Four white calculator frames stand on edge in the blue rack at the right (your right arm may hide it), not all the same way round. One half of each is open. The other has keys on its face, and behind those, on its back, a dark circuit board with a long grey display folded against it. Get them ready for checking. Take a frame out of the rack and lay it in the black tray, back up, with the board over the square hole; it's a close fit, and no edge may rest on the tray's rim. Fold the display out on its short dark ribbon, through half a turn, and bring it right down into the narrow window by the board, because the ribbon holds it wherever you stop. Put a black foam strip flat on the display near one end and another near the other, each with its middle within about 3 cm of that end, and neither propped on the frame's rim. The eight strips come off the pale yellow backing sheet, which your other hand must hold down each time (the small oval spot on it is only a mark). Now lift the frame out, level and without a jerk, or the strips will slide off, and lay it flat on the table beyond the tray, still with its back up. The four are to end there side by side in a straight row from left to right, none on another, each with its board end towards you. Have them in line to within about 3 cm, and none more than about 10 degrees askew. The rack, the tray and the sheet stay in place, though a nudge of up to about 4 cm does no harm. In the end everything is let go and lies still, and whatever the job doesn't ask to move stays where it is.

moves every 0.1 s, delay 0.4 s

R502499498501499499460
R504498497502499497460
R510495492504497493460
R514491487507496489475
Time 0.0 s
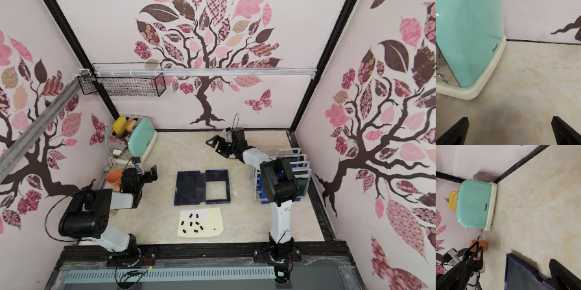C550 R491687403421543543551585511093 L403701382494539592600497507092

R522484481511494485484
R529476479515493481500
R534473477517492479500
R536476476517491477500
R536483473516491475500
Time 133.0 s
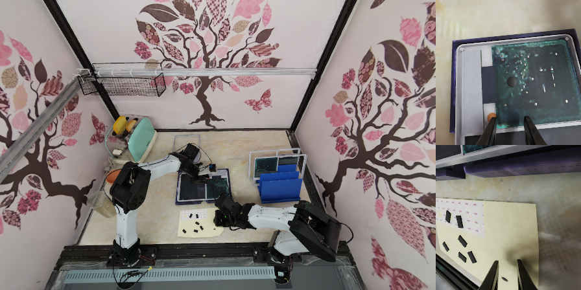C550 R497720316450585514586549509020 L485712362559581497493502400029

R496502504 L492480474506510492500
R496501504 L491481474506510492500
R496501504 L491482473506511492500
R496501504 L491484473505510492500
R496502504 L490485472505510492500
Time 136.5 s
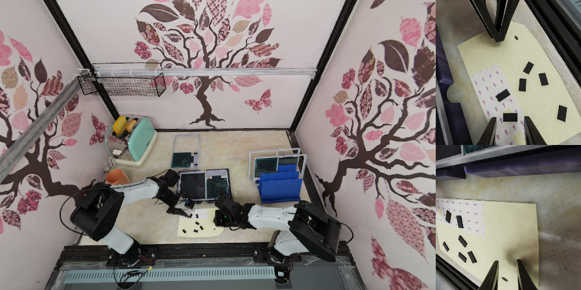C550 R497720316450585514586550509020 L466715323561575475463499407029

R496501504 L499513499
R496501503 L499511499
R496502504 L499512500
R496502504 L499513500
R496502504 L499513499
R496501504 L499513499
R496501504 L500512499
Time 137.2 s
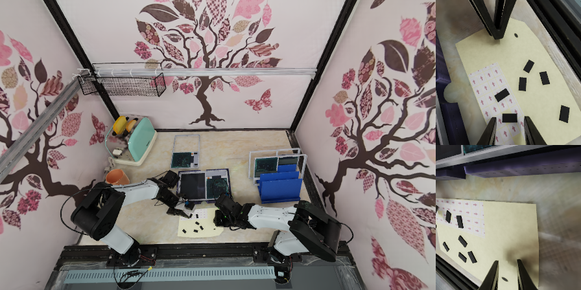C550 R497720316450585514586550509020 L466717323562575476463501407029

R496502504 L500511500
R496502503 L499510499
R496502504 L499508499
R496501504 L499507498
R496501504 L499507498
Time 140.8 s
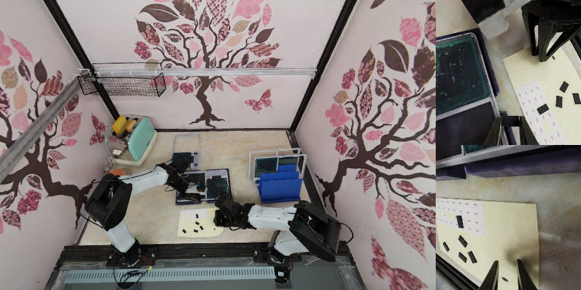C550 R497720316449585514586550510020 L479708341561577481475495403018

R496502503 L530488544505489497500
R496502504 L529488545505489497500
R497502504 L528487543505490497500
R496501504 L529488544505489497500
R496501503 L530488544504489497500
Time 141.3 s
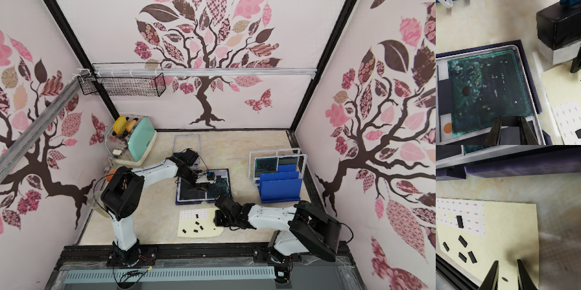C550 R497720316449585514586550510020 L488709354562577489486497401018

R496502503 L528488541504490497500
R497502504 L528489541504490497500
R497501504 L524491537504490497500
R497502504 L522493533504491497500
R496502503 L515500523503493497500
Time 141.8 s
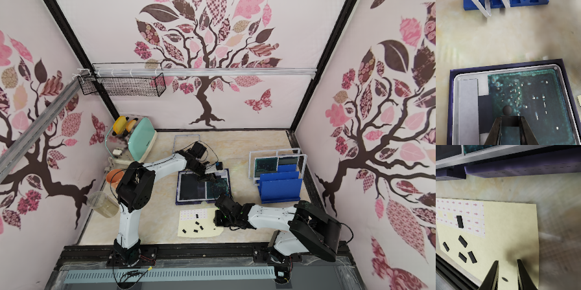C550 R497720316449585514586550510020 L499708368563578497496499400018

R496502503 L511503517503495497500
R496501503 L508504515504496497500
R497501504 L508501514505497496500
R497501504 L508497513505498496500
R496501504 L508494511505498496500
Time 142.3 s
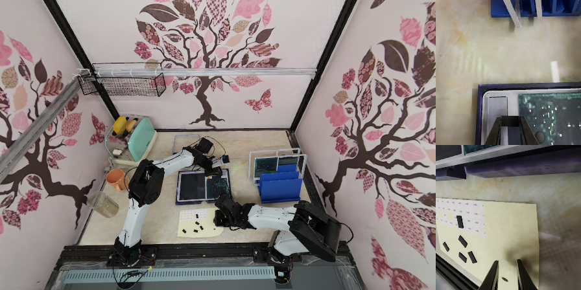C550 R497720316449585514586550510020 L504711376562578501504498400018

R496502503 L507494510505498496500
R496502503 L507494509504498496500
R497501504 L506494509504499496500
R497501504 L505495508504499497500
R496501504 L504496507503499497500
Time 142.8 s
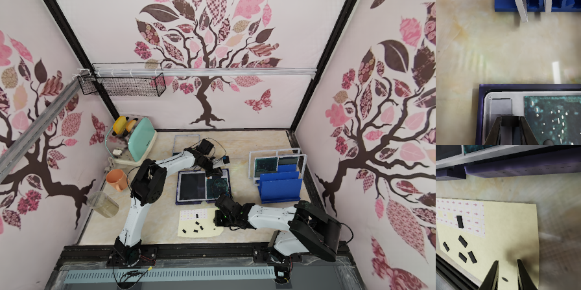C550 R497720316449585515586550510020 L505714378562578503506499400018

R496502503 L503498505502499498500
R496502503 L501502502
R497502503 L500506501
R497502504 L500506500
R497502504 L500507500
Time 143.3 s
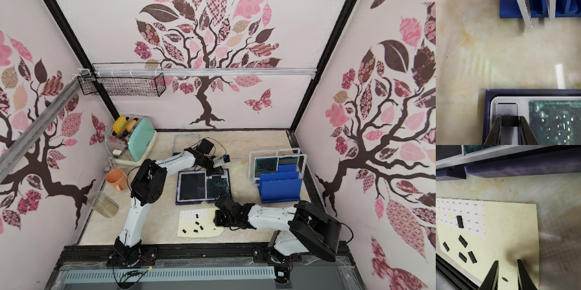C550 R497720316449585515586550510020 L506712380564576506507502400018

R497501504 L500508500
R496502503 L499508499
R496502503 L499506499
R496502503 L500503499
R497501504
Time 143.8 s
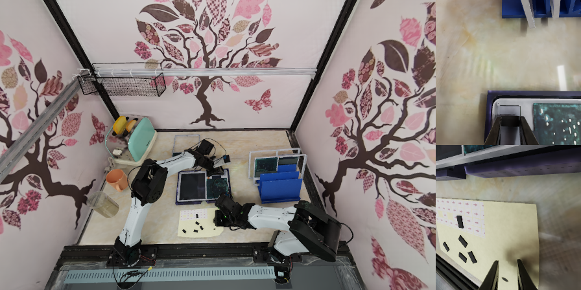C550 R497720316449585515586550510020 L506714380565576507507503400018

R497501504
R497502504
R496502503
R496501503
R496502503
R497502504 L500500499500500500514
R497501504 L500500498500500500509
R497502504 L500498498
R496502503 L499496500
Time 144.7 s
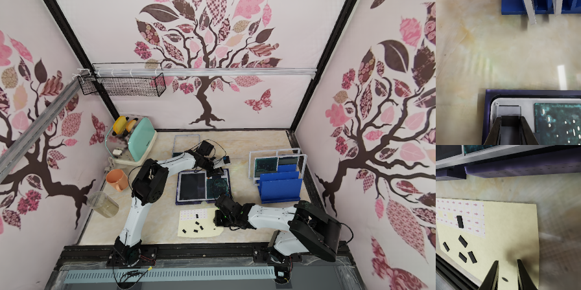C550 R497720316449585515586550510020 L506716380565576507507502400018

R496502503 L499491502
R496502503 L500486502
R497502504 L499477501
R497501504 L499467500500500500500
R497502504 L491468487501504500500
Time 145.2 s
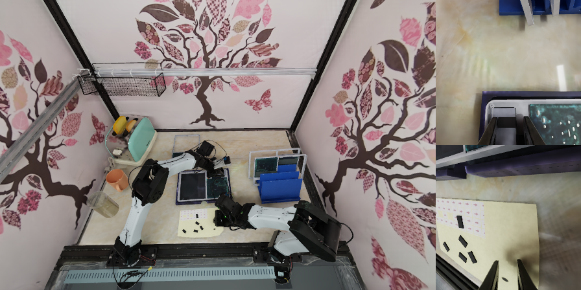C550 R497720316449585515586550510020 L507716379565576506507502400028

R496501503 L483471475501508499500
R496502503 L478474468502511499500
R496501503 L477475464502513497500
R497502504 L478477462502515496500
R497502504 L476479460502515496500
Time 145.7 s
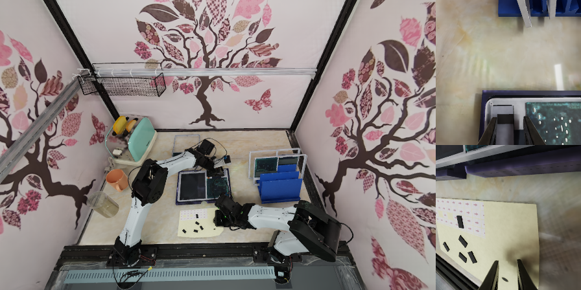C550 R497720316449585515586550510020 L505713376563578503505500400028

R497502504 L475480460502515496500
R497502503 L474479460502515495500
R496502503 L475480461502516495500
R496501503 L474481460502516495500
R497502503 L474482459501516495500
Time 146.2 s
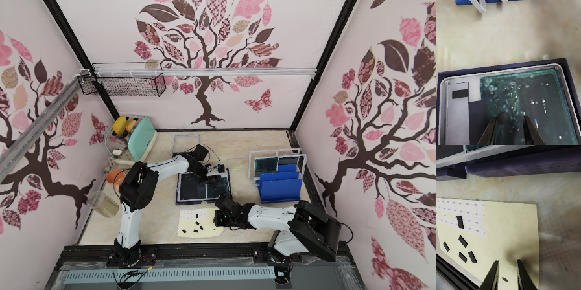C550 R497720316449585515586550510020 L496712361561579493490498400028

R497502504 L474484457501515495500
R497502504 L474484457500516495500
R497501504 L474485456500516495500
R497502503 L474485457500515496500
R496502503 L473486455499515496500
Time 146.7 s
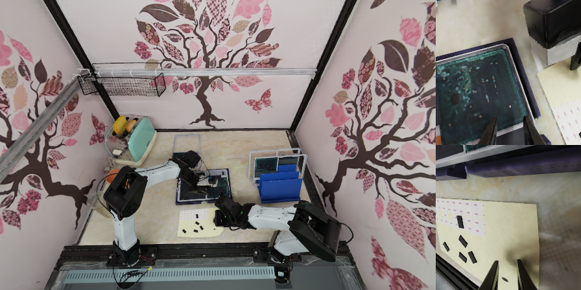C550 R497720316449585515586550510020 L485711345560578482472499404028

R496502503 L473486455499515496500
R497501503 L472487455499515496500
R497502504 L472488454498515496500
R497502504 L472488453498515496500
R497502504 L472488453497514496500
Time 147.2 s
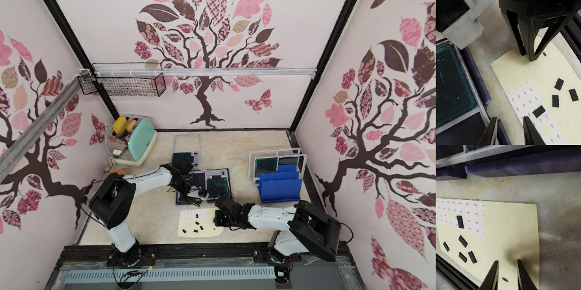C550 R497720316449585515586550510020 L477710331556578472457499410028

R497502503 L474491455497513496500
R496501503 L477493460497512496500
R496502503 L481495466497510496500
R497502503 L485495472497508497500
R497502504 L489498479497505497500
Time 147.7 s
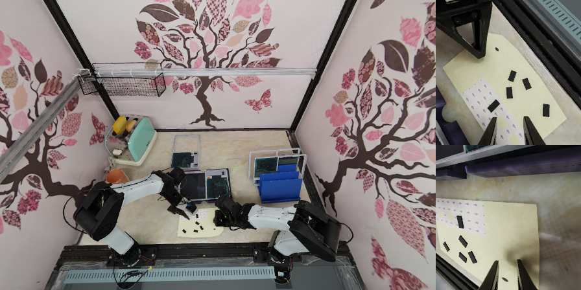C550 R497720316449585515586550510020 L466710316551578463442499418028

R497501504 L493500485497503497500
R497502503 L495502489498502497500
R497502503 L498502492498501497500
R497502503 L499502494498501497500
R497502503 L499503494498501497500
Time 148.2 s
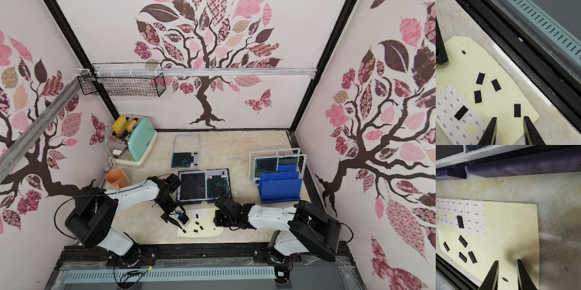C550 R497720316449585515586550510020 L461712308547577457435498424028

R497501503 L499504493498501497500
R497501503 L498503493498501497500
R497502504 L499500494498500497500
R497502504 L499497495498500497500
R497502503 L499495494497500497500
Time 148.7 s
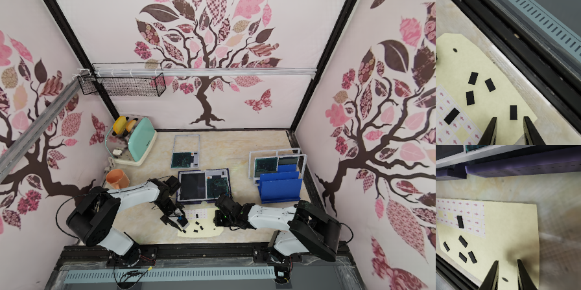C550 R497720316449585515586550510020 L461715307547577457434498425028

R497501503 L499495494497500498500
R497502503 L499495494497500498500
R497502504 L499495494497500498500
R497501503 L499495494497500498500
R497502503 L499496494497500498500
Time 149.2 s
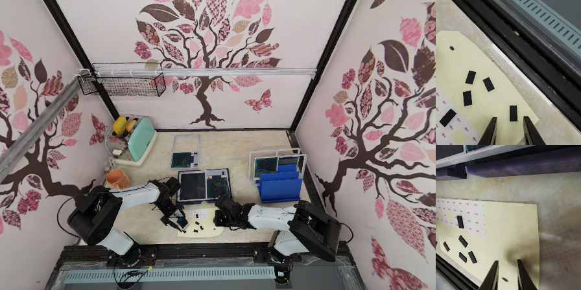C550 R497720316449585515586550510020 L461716307547577458434499425028

R497502503 L499496495
R497501504 L499497497
R497502504 L499497499
R497502503
R497502503
R497502503
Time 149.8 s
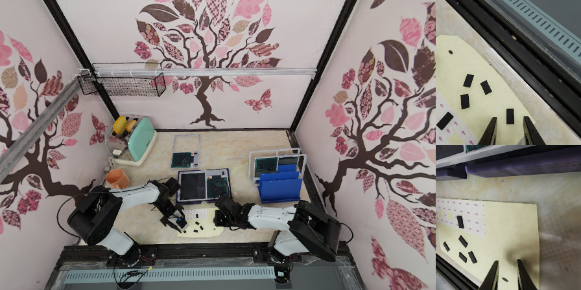C550 R497720316449585515586550510020 L461715306549575455434498425028

R497501504
R497502503
R497502503 L501506501
R497502503 L501510501
R497502504 L501513501500499500500
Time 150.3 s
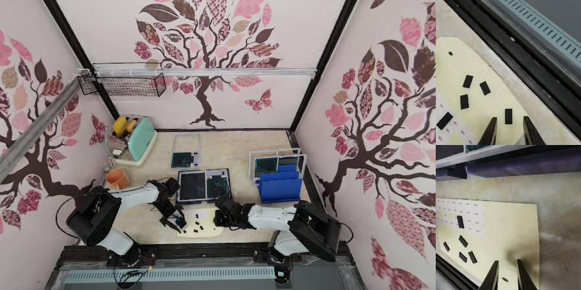C550 R497720316449585515586550510020 L460715306549575455434498425028

R497501504 L502512501
R497501503 L502512502
R497502503 L503512503
R497502503 L502512503
R497502503 L502511502
R497502503 L502510502
R497502503 L502509502
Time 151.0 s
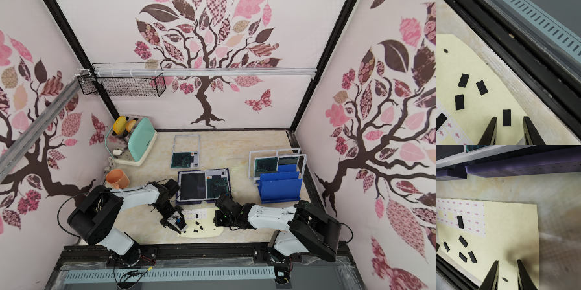C550 R497720316449585515586550510020 L460717305549575455434499425028

R497501504 L502509502
R497502504 L502508502
R497502503 L502507501
R497502503 L502506501
R497502503 L502505501
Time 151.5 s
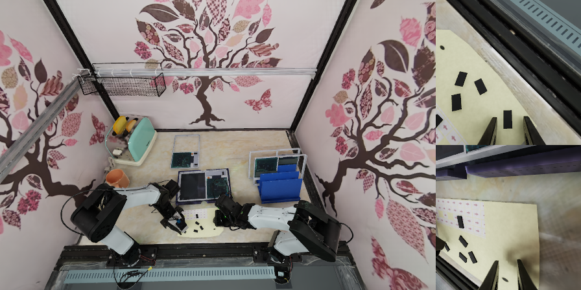C550 R497720316449585515586550510020 L460719305549575456434499425028

R497502504 L502505501
R497502503 L502505501
R497502503 L501504501
R497502503 L501502501
R497501504
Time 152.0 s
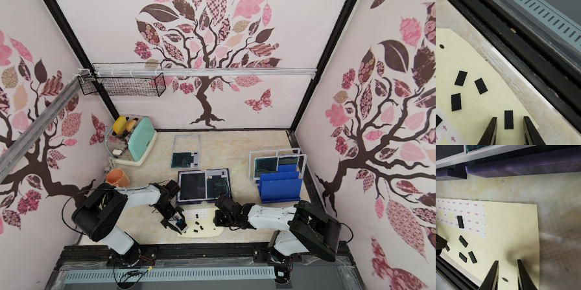C550 R497720316449585515586550510020 L460720306550575456434500425028

R497502503
R497502503 L500501501501500501480
R497502503 L500501501501500501480
R497502504 L498501499500500502491
R497502503 L498501498
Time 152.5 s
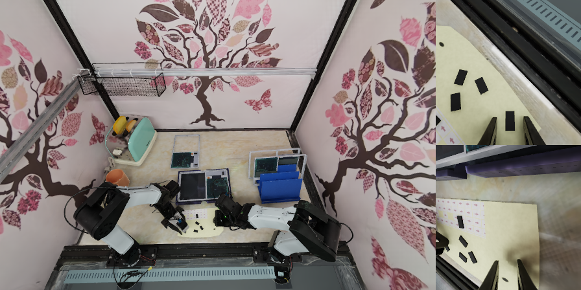C550 R497720316449585515586550510020 L461721306550574456435499424022

R497502503 L498496498
R497502503 L498491498
R497502503 L498481499
R497502504 L498472499
R497502504 L500464501
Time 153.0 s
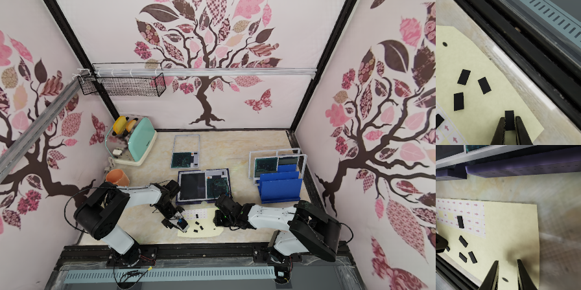C550 R497720316449585515586550510020 L461721306551574456435499424010

R497502503 L500463501
R497501503 L501467506500498501500
R497502503 L503472513500496501500
R497502503 L507480526500492501500
R497502503 L511486536500489501500
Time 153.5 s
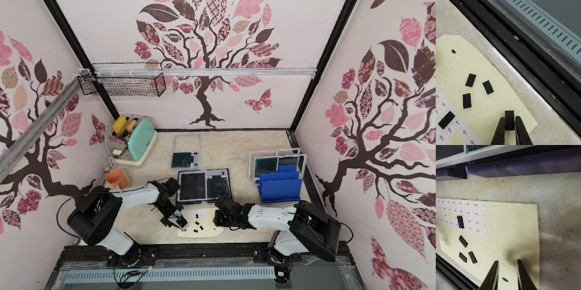C550 R497720316449585515586550510020 L461713307551575457435500424010

R497502503 L512492540500487501500
R497502503 L513495542500486501500
R497502503 L515494545501485500500
R497501503 L516494547502486499500
R497502503 L517494550503485499500
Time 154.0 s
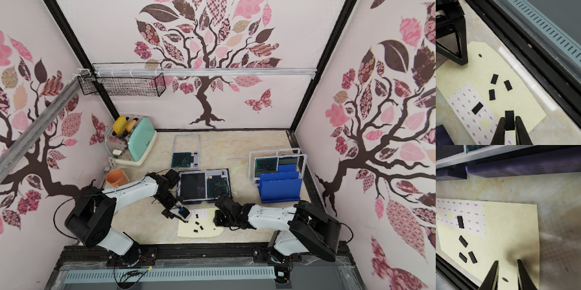C550 R497720316449585515586550510020 L465707316553575461442499419010

R497502503 L518493550503485499500
R497502503 L517493549504485499500
R497501503 L517493551504485499500
R497501503 L516494552504484499500
R497502503 L516494552504485499500
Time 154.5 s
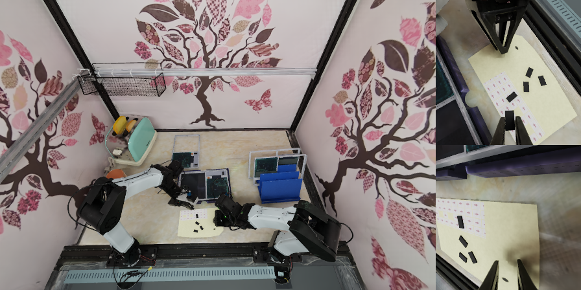C550 R497720316449585515586550510020 L470707331558575470457497410010

R497502503 L516494553504485499500
R497502503 L516493554504484499500
R497502503 L515493553504485499500
R497502503 L515492553505484500500
R497502503 L515492555505484500500
